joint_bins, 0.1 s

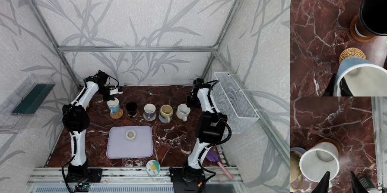R joints -10 110 100 -68 3 3, 399 -389 141, 17 -8 -98, -25 -97 4, 38. L joints -8 129 125 -72 17 66, 477 182 138, 18 -32 -93, -96 -24 -10, 8. Camera -117 -56 883, 64 0 -77, 0 -100 0

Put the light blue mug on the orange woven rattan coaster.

128 128 128 128 128 128 104 128 129 129 129 128 129 0
